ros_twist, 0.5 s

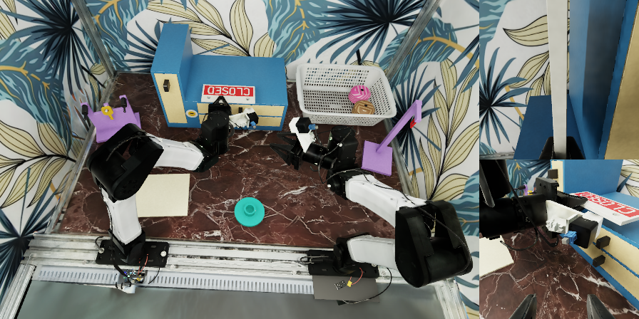R 294 -98 191, 46 87 -18, 88 -47 0, 40. L 441 76 191, 100 3 -6, -6 1 -100, 7. Camera -173 6 848, 52 0 -86, 4 -100 2

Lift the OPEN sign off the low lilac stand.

right_twist: {linear: {x: 0.000, y: 0.000, z: 0.000}, angular: {x: 0.00, y: 0.00, z: 0.00}}
right_gripper: {position: 0.040}
left_twist: {linear: {x: 0.016, y: -0.013, z: -0.026}, angular: {x: 0.04, y: -0.01, z: 0.00}}
left_gripper: {position: 0.000}
